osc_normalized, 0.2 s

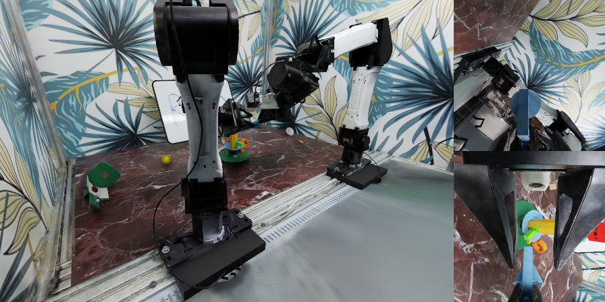R 162 4 208, 75 10 -65, 66 -22 72, 8. L 189 31 201, -10 -97 -22, 64 -23 74, 33. Camera -301 462 349, 77 -53 -36, -57 -82 0

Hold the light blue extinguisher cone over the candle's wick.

[0.000, 0.000, 0.000, 0.000, 0.000, 0.000, 1.00, -0.006, -0.008, -0.011, -0.004, 0.009, -0.014, 0.28]
